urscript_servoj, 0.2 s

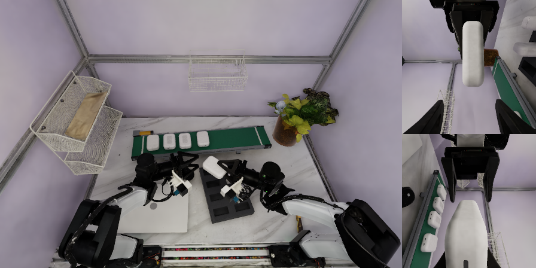R joints 33 75 26 49 -31 -90, 268 -20 228, 44 90 -2, 2 1 100, 27. L joints -15 79 28 50 58 90, 283 77 232, 27 -96 -1, -1 0 -100, 60. Camera -119 70 887, 64 -2 -77, -2 -100 1
servoj([0.5770, 1.3147, 0.4561, 0.8529, -0.5343, -1.5630]) # right
rq_move(180) # right
servoj([-0.2685, 1.3763, 0.4870, 0.8806, 1.0196, 1.5687]) # left
rq_move(91) # left

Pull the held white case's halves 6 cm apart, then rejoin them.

rq_move(223) # right
servoj([-0.4147, 1.3933, 0.4728, 0.9113, 0.8481, 1.5682]) # left
rq_move(92) # left
